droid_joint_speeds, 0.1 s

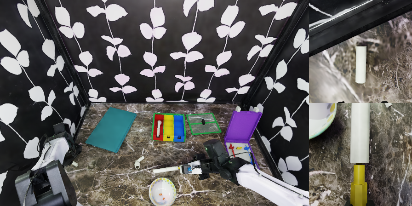R joints 30 74 38 -17 -26 -68, 234 -83 100, 24 64 -73, 90 12 41, 14. L joints 28 91 61 -44 -12 -36, 276 490 89, 13 30 -95, 91 -41 -1, 36. Camera -60 57 836, 70 2 -72, 2 -100 -1

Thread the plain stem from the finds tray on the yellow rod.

[0.26, 0.20, 0.09, 0.34, 0.62, 1.05, 1.00, 0.00, 0.00, 0.00, 0.00, 0.00, 0.00, 0.61]
